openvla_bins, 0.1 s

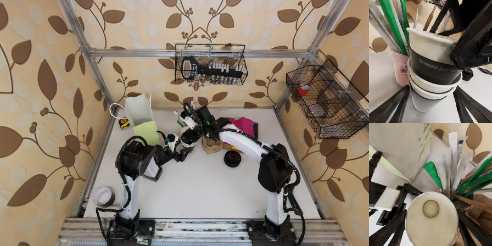R 21 50 895, -49 15 86, 66 -58 48, 88. L 1 120 945, 79 -42 45, 61 42 -67, 78. Camera 893, 0 -63 -77

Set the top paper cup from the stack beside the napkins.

128 128 127 128 128 128 240 128 128 128 128 128 128 214
